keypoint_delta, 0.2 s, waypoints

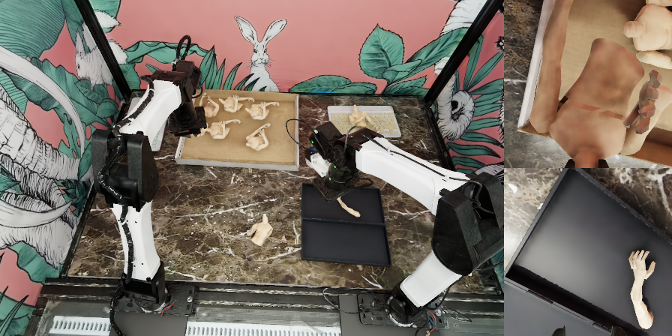R 205 735 381, 1 100 7, 87 -4 49, 27. L -185 702 570, -3 98 21, 98 -1 19, 14. Camera 831, -1 84 54, 100 1 0

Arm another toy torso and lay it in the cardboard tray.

R504505505558502492560481500 L497511510505501477533503484
